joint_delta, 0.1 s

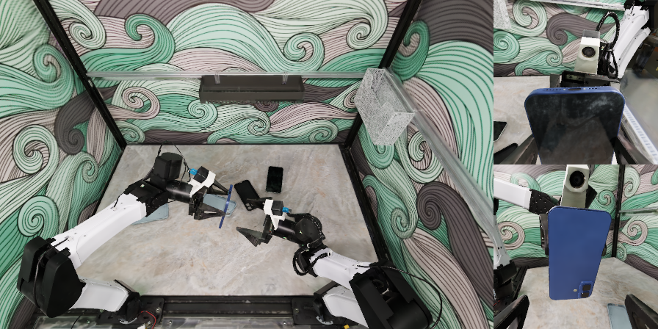R joints 28 70 14 69 -44 10, 211 -57 248, 28 94 17, 96 -29 0, 93. L joints -28 81 62 -15 68 27, 229 6 286, -16 -96 -21, -99 15 8, 71. Camera -133 -63 885, 65 0 -76, 0 -100 0

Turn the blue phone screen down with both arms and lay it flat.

R500500501500500500500 L504497513485516425487
